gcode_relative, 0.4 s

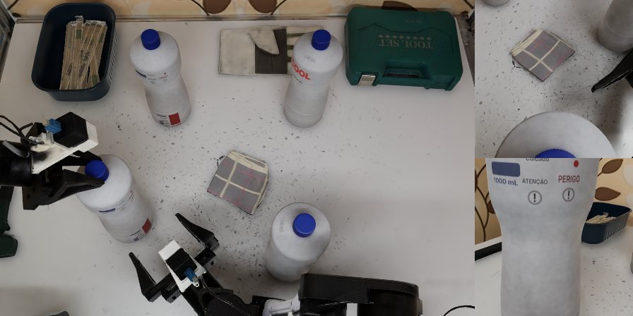R 167 135 132, 74 67 3, 67 -74 0, 90. L 237 214 265, 17 -71 -68, -97 -26 2, 30. Camera -1 -2 854, 40 1 -92, 0 -100 -1

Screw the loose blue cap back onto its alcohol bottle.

T1 G91 G1 X-0.5 Y0.4 Z0.1 A0.0 B0.0 C0.3 S90.4
T2 G91 G1 X-0.7 Y-0.9 Z0.2 A-0.1 B-0.2 C-0.2 S13.1
